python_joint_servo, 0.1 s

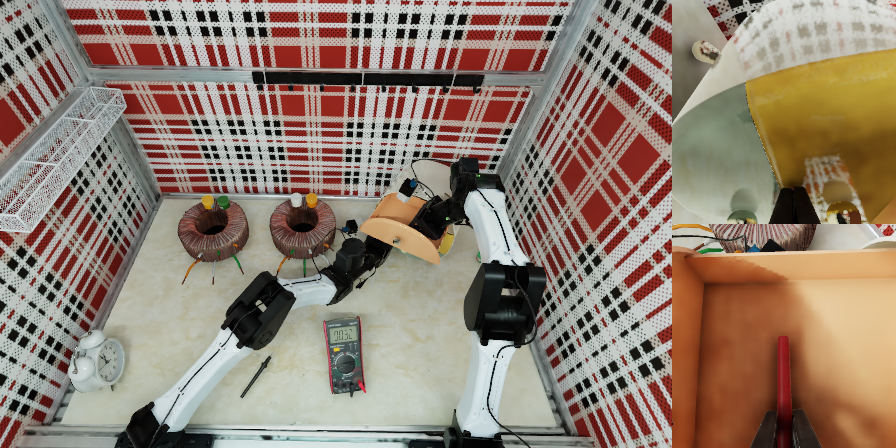R joints -2 121 119 -71 -33 -58, 474 -234 199, 27 53 -80, 86 -50 -4, 8. L joints -44 159 116 43 2 -81, 525 -204 104, 71 -71 0, -10 -10 99, 0. Camera -117 -48 887, 66 1 -76, 2 -100 1
right.servo_j([-0.040, 2.117, 2.076, -1.240, -0.578, -1.004])
right.gripper.move(0.008)
left.servo_j([-0.766, 2.771, 2.031, 0.749, 0.026, -1.416])
left.gripper.move(0.000)

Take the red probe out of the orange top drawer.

right.servo_j([-0.040, 2.161, 2.316, -1.397, -0.603, -0.997])
right.gripper.move(0.000)
